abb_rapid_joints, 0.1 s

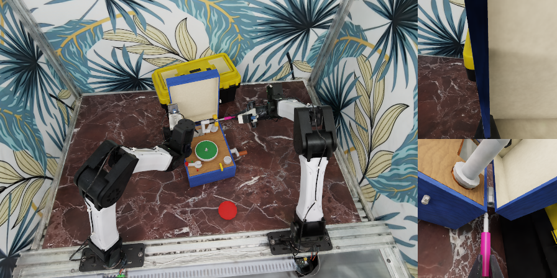R joints 0 129 89 -22 -66 -108, 478 -148 90, 18 92 -36, 72 12 69, 10. L joints -40 112 59 31 -49 -16, 453 90 134, 95 18 -27, 19 -98 -1, 4. Camera -139 -7 882, 55 -3 -84, -8 -100 -1
T_ROB_R: MoveAbsJ [0.0,128.7,88.8,-21.9,-66.0,-107.9], vmax, fine, tool0;
T_ROB_R: g_MoveTo 9.7;
T_ROB_L: MoveAbsJ [-40.0,111.9,58.8,31.2,-49.3,-16.1], vmax, fine, tool0;
T_ROB_L: g_MoveTo 3.9;

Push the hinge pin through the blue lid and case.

T_ROB_R: MoveAbsJ [1.0,126.3,86.8,-19.4,-64.3,-105.8], vmax, fine, tool0;
T_ROB_R: g_MoveTo 0.0;
T_ROB_L: g_MoveTo 0.0;
